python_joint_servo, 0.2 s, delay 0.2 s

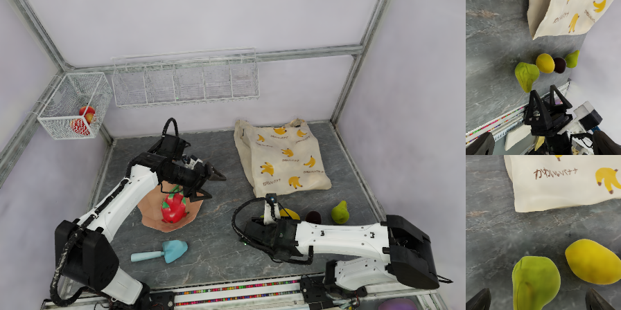R joints 67 75 43 -44 45 65, 202 -128 107, 72 -10 -69, -10 -99 4, 78. L joints -24 92 81 -53 45 -50, 285 46 217, -1 -77 -64, 27 -62 74, 80. Camera -121 3 873, 63 -3 -78, -9 -100 -3
right.servo_j([1.171, 1.301, 0.755, -0.761, 0.779, 1.140])
right.gripper.move(0.078)
left.servo_j([-0.424, 1.600, 1.411, -0.928, 0.783, -0.873])
left.gripper.move(0.080)

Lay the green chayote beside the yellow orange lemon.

right.servo_j([1.181, 1.308, 0.765, -0.774, 0.785, 1.151])
